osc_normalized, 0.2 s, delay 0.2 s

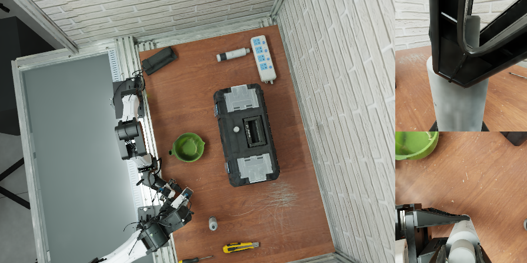R 171 -187 159, 31 35 -88, 74 -67 0, 30. L 175 -183 77, 81 -58 0, -58 -81 1, 32. Camera 260 -65 1332, 1 13 -99, 99 -12 -1

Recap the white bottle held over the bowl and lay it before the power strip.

[0.007, 0.005, 0.015, -0.173, 0.139, 0.075, 0.37, 0.000, 0.001, 0.004, 0.000, 0.000, 0.000, 1.00]
